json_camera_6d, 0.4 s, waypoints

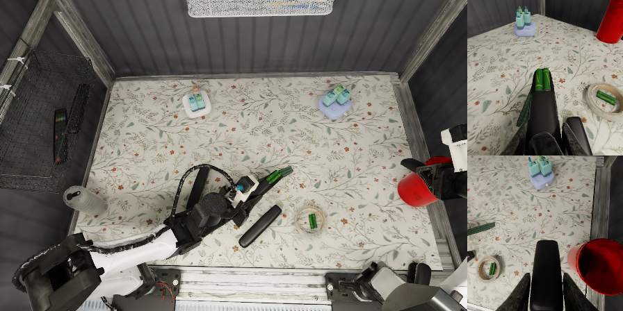R 452 34 633, -12 -22 97, 99 -12 10, 32. L 56 107 772, 74 -35 57, 62 69 -37, 33. Camera 868, -6 -43 -90
{"right": {"position": [0.452, 0.034, 0.633], "rotation": [-0.096, -0.967, -0.235, 0.988, -0.122, 0.099], "gripper": 0.032}, "left": {"position": [0.056, 0.107, 0.772], "rotation": [0.269, -0.628, -0.731, 0.616, 0.695, -0.370], "gripper": 0.033}}

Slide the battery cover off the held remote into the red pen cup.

{"right": {"position": [0.519, 0.025, 0.631], "rotation": [0.093, -0.985, -0.147, 0.983, 0.114, -0.144], "gripper": 0.000}, "left": {"position": [0.056, 0.107, 0.772], "rotation": [0.269, -0.628, -0.731, 0.616, 0.695, -0.370], "gripper": 0.000}}
